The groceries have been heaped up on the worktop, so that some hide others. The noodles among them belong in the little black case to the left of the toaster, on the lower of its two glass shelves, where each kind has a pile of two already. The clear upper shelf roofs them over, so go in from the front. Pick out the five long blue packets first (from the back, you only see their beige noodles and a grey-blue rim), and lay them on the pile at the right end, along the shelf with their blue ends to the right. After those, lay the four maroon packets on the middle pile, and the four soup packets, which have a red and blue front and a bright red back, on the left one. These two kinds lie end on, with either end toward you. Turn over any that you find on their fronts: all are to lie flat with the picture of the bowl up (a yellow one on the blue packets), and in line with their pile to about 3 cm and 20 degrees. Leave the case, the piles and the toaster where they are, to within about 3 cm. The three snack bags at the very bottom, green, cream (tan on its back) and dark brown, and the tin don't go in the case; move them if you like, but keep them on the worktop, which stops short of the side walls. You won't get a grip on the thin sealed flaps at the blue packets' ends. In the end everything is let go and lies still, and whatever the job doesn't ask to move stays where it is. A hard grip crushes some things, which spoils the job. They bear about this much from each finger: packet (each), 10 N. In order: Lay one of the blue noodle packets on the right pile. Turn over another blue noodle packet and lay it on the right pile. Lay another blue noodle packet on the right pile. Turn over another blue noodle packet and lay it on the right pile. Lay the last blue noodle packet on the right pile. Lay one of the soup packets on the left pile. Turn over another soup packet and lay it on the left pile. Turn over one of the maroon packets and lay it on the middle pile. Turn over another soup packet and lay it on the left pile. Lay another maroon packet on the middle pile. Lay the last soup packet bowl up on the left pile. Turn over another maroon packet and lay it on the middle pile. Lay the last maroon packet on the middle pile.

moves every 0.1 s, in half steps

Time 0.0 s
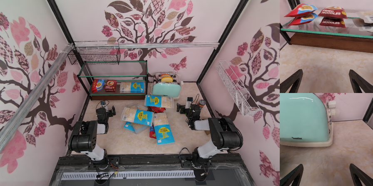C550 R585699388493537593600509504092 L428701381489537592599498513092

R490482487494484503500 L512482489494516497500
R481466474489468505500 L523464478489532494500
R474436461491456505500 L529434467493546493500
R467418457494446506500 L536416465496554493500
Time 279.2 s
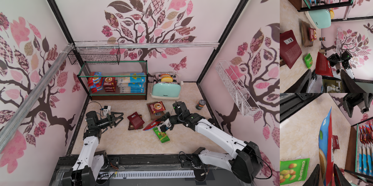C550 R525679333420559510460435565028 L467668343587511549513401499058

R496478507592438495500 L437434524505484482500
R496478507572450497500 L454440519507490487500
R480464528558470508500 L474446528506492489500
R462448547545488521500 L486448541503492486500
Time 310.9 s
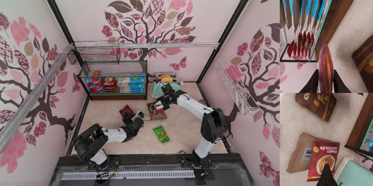C550 R530689372457587522457458580000 L471696361470531590543589484027

R554486487 L503492509529476420500
R527494488 L505492509536470399500
R505504487497494500500 L503492509542464379500
R500510486494494500500 L503492509550456358500
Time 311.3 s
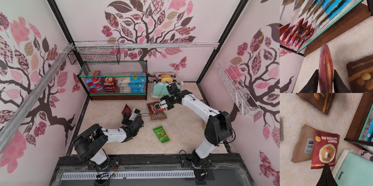C550 R536686373457587526459456580000 L471696362471531591574568501027

R499510487494494500500 L503492509553452347500
R497508489496496501500 L503492509553450341500
R497506491 L503492509554450340500
R499504496 L503492509555450337500
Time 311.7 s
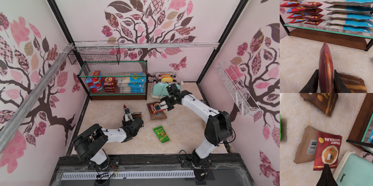C550 R536688371457587523458458580000 L472695362471530591594491533027

L501492507554450340500
L501494507555448337500
L501494507553448338500
L490468518542464376500
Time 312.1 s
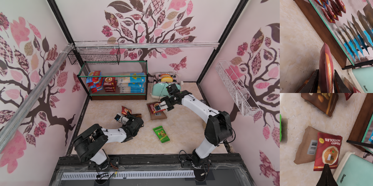C550 R535688371456587522457458580000 L471694362471529591551424541027

L477444528530480413500
L477442528521492450500
L472440529515500466500
L470448532509506480500
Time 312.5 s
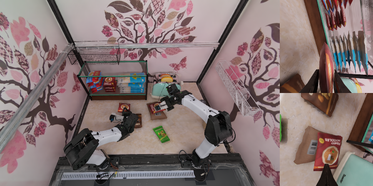C550 R535688371456587522457458580000 L466685366472527592523409534027

L464450535506508486500
L460446539507510487500
L462448542506512489500
L464452543506514489500
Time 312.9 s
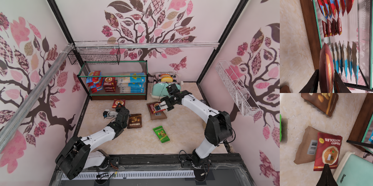C550 R535688371456587522457458580000 L455677371474526593514406531027

L462450547506514489500
L461446551507514487500
L458438554510512487500
L456436556510512487500
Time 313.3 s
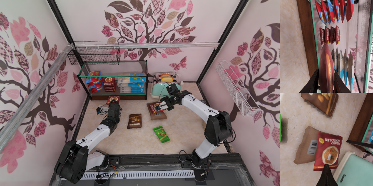C550 R535688371456587522457458580000 L444673377475528593508405530027

L455436554512512486500
L458438551512512489500
L475450543511512492500
L482456539510512493500
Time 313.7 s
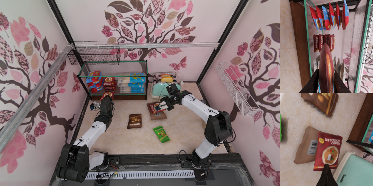C550 R535688371456587522457458580000 L435667382477526594501404527027

L486464538509510495500
L481464538507508496500
L484462535509506497500
L487464532509506497500
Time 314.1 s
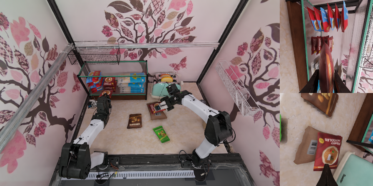C550 R535688371456587522457458580000 L431665384478527594498404527027

L489466529509506497500
L490468527509506497500
L490468527510504499500
L490468527510504499500
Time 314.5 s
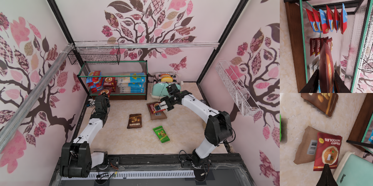C550 R535688371456587522457458580000 L429664385479527594497404527027

L491466528510504499500
L494466525510504499500
L498468524510504499500
L501472521510504499500
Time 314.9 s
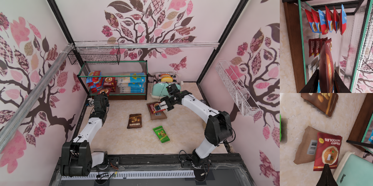C550 R535688371456587522457458580000 L428664386480527594496404527027

L500472520510502499500
L500472520510502499500
L500472520510502502500
L500474517510502502500
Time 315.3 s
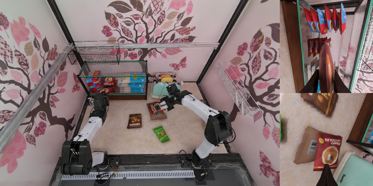C550 R535688371456587522457458580000 L428663388480527594496404526027

L500478511508502500500
L500482506507502502500
L500488503
L501494501
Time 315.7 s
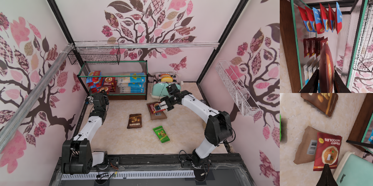C550 R535688371456587522457458580000 L428660389481523595496403523027

hold
hold
hold
hold
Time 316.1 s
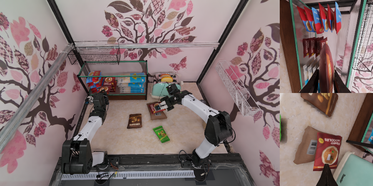C550 R535688371456587522457458580000 L428660389481523595497403523027

L498494530506496500500
L497486558513494502500
L497478581518490502500
L497478558517492503500
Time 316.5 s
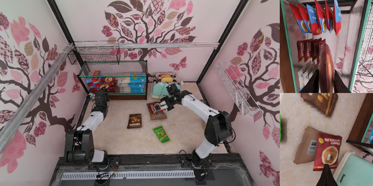C550 R535688371456587522457458580000 L427660398479520596497402520027

L499476559515492505500
L504478565513494505500
L507484574510494504500
L508504575503494503500
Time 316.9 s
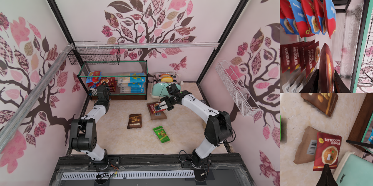C550 R535688371456587522457458580000 L426658409476514596499401514027

L507516574499494501500
L507520571496494501500
L507518545496496501500
L508520534494496500500
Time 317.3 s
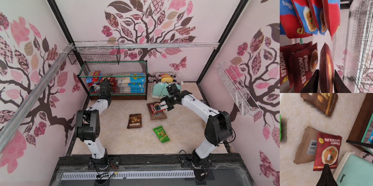C550 R535688371456587522457458580000 L426660420474514596499401514027

L508522531493494498500
L508524537490494498500
L509532533489496497500
L508536523487496495500
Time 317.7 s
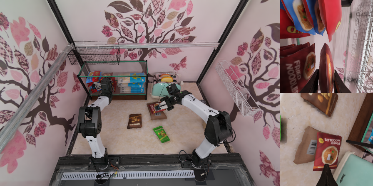C550 R535688371456587523457458580000 L426660426472514595499401514027

L507532516487498495500
L508528514490498496500
L508526514492498494500
L510526516492498494500
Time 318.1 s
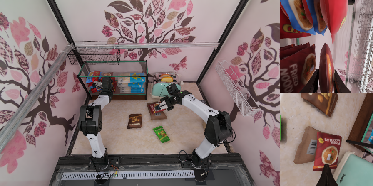C550 R535688371456587523457458580000 L426660429472515595498401516027

L510528516492498494500
L508528511492498494500
L508526506492498494500
L508526500493498496500
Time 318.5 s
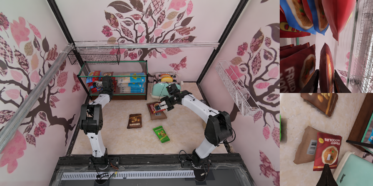C550 R535688371456587523457458580000 L426661431472516595497401516027

L508524500493498496500
L508522500493498496500
L508522500493498496500
L507520499494500497500
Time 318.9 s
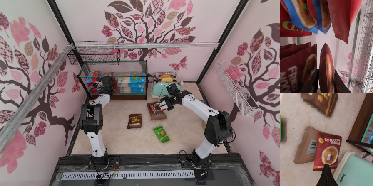C550 R535688371456587523457458580000 L427662431472518594496402518027

L506514497
L501508499
L500506497
L500506497
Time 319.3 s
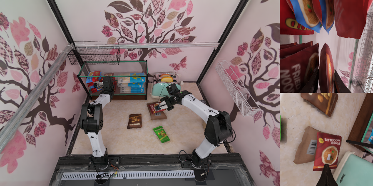C550 R535688371456587523457458580000 L427663431472519594495402519027

L499506499
L500504497
L501504499
L501504499
L500504500
L500504500
L501504499
L501504499
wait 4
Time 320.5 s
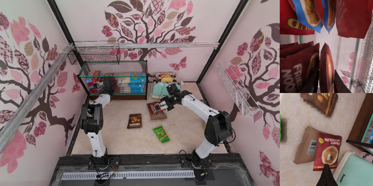C550 R535688371456587523457458580000 L427664431472520594495402519027

R516510523 L500498500500500500514
R534520545 L500496500500500500514
R540528553500498503500 L500494500500500500509
R544542549 L503486472503498500500
